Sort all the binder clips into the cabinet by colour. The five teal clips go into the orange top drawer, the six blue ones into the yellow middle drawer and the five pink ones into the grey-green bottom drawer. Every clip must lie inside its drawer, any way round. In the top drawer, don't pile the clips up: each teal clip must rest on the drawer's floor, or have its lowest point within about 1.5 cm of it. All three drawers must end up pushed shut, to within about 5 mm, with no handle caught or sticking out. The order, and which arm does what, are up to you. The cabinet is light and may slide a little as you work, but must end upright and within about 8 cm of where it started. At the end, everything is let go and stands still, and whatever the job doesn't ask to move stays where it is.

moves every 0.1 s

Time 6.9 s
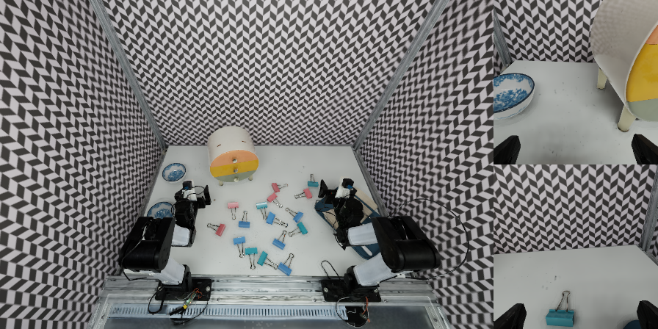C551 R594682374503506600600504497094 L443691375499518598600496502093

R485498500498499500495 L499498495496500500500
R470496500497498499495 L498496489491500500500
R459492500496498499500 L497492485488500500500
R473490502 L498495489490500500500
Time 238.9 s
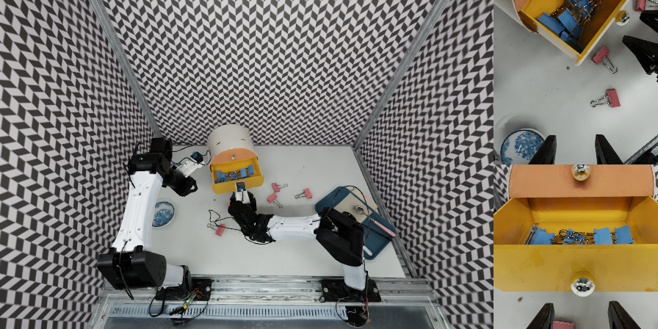C551 R492684362479531593597499523046 L451659351528590532577498436032

hold
R502501493 L507504510500508500500
R503501484 L514509520499515499500
R506501477 L520513528498522498500
R509500471 L524515529498525498500
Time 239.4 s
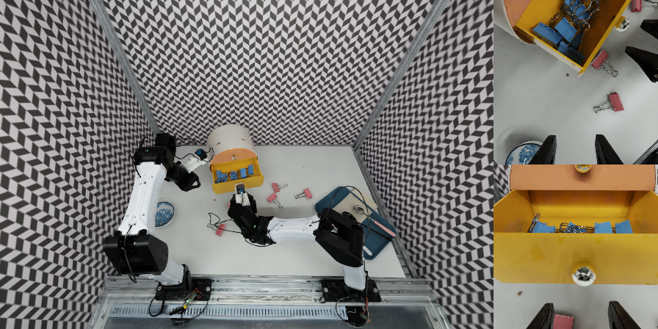C551 R492687359478532592597497524046 L454662358533591526570496429032

R509494477501502502500 L526513527500527497500
R509487487502503503500 L527510524501528496500
R509486496502504504500 L527510522501528495500
R510490498502504503500 L528511522501528495500
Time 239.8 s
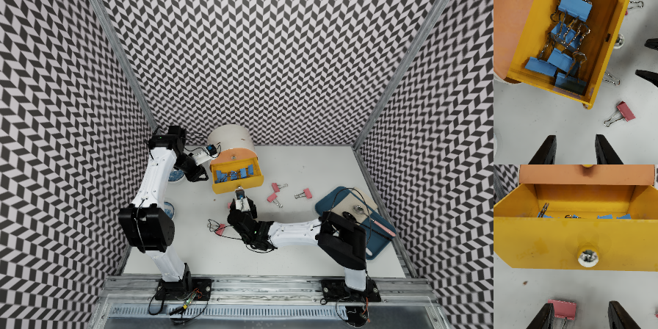C551 R492687355478532592597497524046 L461666369541589518551494414032

R509491498501503502500 L527513519500527495500
R508491497501503502500 L525512515500525495500
R508491497501503502500 L522510510499521495500
R508491498501503502500 L516506501499515496500
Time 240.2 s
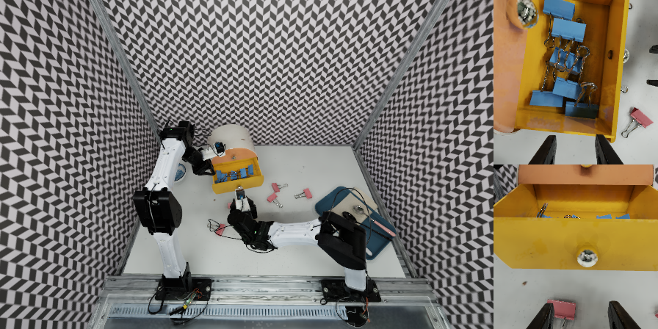C551 R492687355478532592597497524046 L466669377548587511532495405032

R508491497501503502500 L514508496498511500500
R508491497501503502500 L513509493497508503500
R508491497501503502500 L512511494496506504500
R508491497501503502500 L509514496496505505500
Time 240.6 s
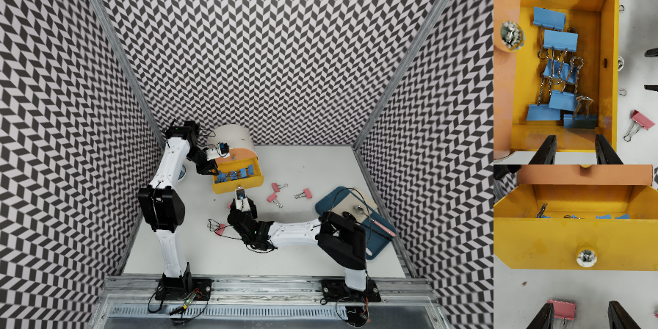C551 R492687355478531592597497524046 L471670377548587508526494404032

R508491497501502502500 L505515497496504506500
R507493497 L503515497496503507500
R506495497 L504514498496503508500
R505496498 L503513497497502507500
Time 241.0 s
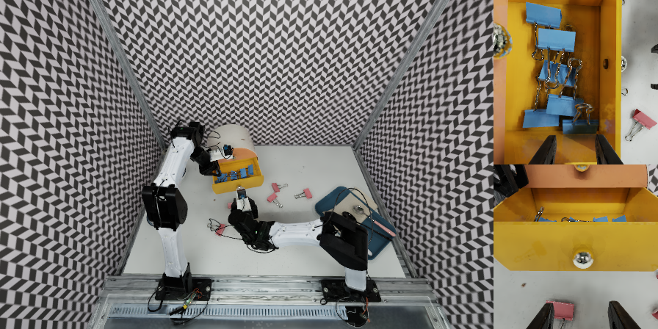C551 R493686355479531593597498523046 L472673377545589506523494403032

R504496498 L501510497497502506500
R504495498 L499509496497501505500
R504495498 L498508496497501504500
R504495498 L499508496497501503500
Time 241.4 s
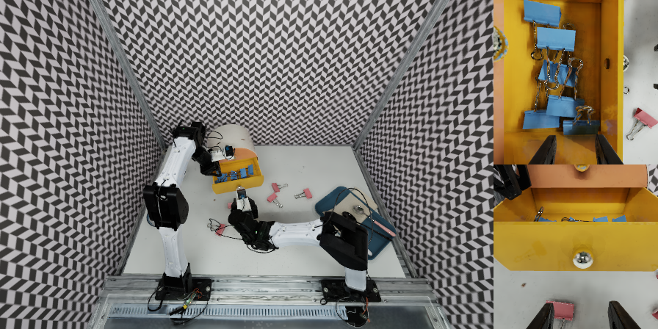C551 R493686355479531593597498523046 L472674378544590505523495403032

R504495498 L499508496497501503500
R504495498 L500507496497501503500
R504496498 L499507496497501503500
R503497498 L499508496497501503500
R501499498 L499507496497501503500
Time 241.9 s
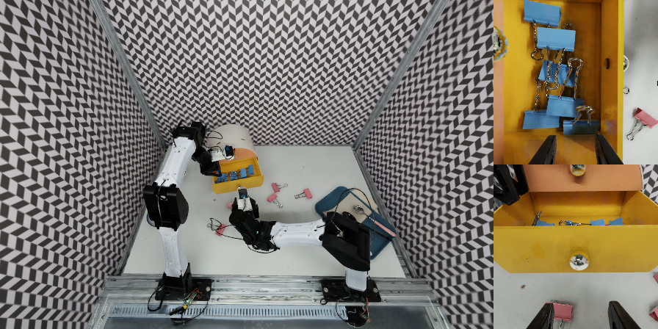C551 R494684355479530593598499522046 L472674378544590505523495403032

L499508496497501503500
L500507496497501503500
L499507496497501503500
L499508496497501503500
L500507496497501503500
L500508496497501503500
L499507496497501503500
L499507496497501503500
L500507496497501503500
L500508496497501503500
L499507496497501503500
L499507496497501503500
L499507496497501503500
L499507496497501503500
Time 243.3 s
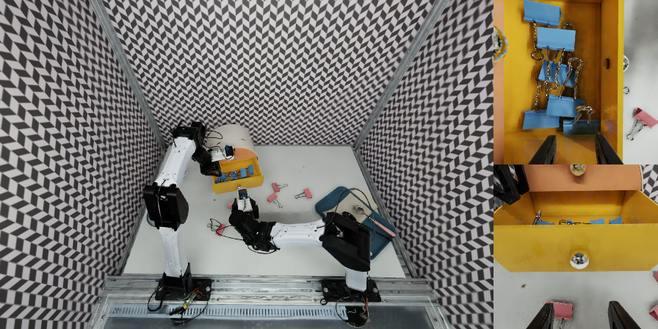C551 R494684355479530593598499522046 L472674378544590505523495403032

L500508496497501503500
L500507496497501503500
L500505496497501502500
L500503496
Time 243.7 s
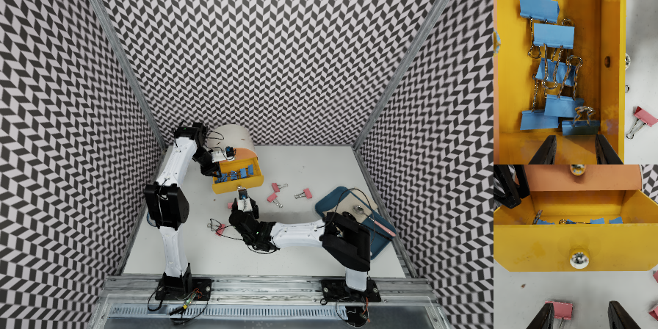C551 R494685355479530593598499522046 L472675377542591504523494403032

L500502496
L500501497
L500501497
L501506495
L503510493497501501500
L507519493
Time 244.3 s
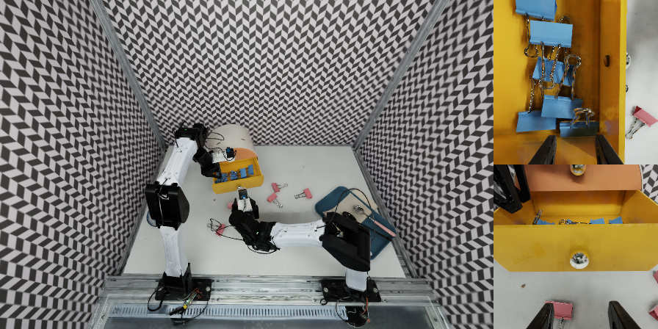C551 R494684355479530593598499522046 L473677377542591502522492403032

L510523494
L510523496
L509517499
L506508501503500500500
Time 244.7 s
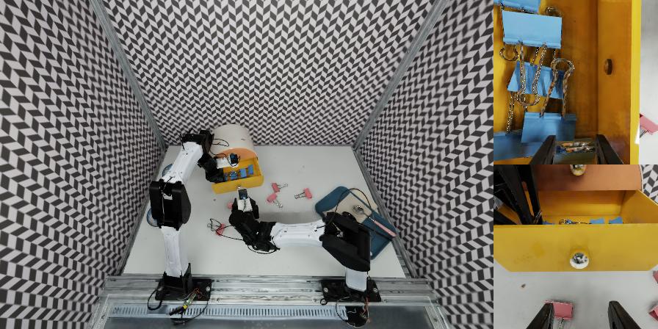C551 R494684355479530593598499522046 L476685375541591498521488403032

L503503500503500500500
L501499499503500500476
L500497497502499500476
L500496495501499500487
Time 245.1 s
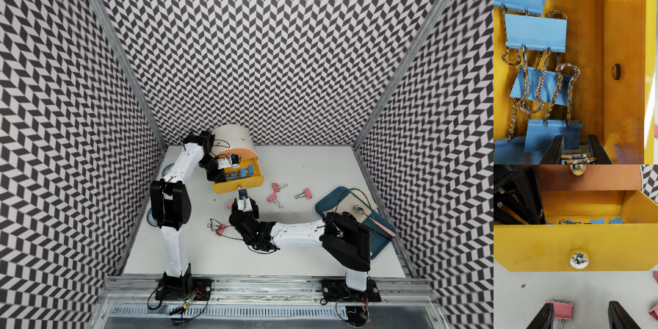C551 R494684355479530593598499522046 L477686377542591500521490403020

L499496494501500500488
L499496494501500500488
L500496494
L501485497
